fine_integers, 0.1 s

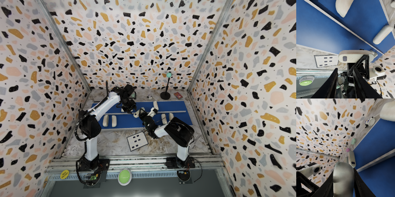R 366 -25 135, 94 32 -14, 0 -40 -92, 36. L 330 42 180, -1 -35 -94, 55 -78 28, 33. Camera -139 -40 873, 66 -4 -75, -3 -100 3
36579,-2519,13475,-16958,7708,-11827,3556,32997,4177,18004,26821,8042,-1585,3345

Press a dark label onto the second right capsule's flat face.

36596,-2421,13873,-16835,7677,-11859,1930,33094,4169,18145,26789,8058,-1434,3372
